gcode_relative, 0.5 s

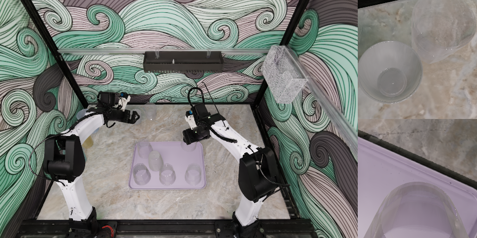R 374 -115 139, 32 29 -90, 42 -90 -14, 71. L 520 209 143, 60 -36 -72, -36 -92 16, 96. Camera -129 -58 877, 65 0 -76, 0 -100 -1

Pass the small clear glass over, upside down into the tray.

T1 G91 G1 X0.2 Y-3.8 Z-4.4 A-4.3 B-0.9 C0.9 S54.8
T2 G91 G1 X9.5 Y8.6 Z-4.2 A4.5 B-2.0 C-2.1 S96.8
